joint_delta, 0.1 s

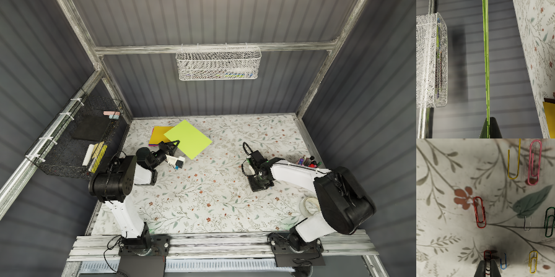R joints 25 91 45 -39 3 15, 237 -197 18, 10 0 -99, 19 -98 2, 6. L joints 1 110 34 75 43 97, 429 193 148, 74 -68 -2, 6 9 -99, 0. Camera -79 23 821, 62 2 -79, -1 -100 -3

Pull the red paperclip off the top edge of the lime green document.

R506471484522489477495 L505516530363409473499
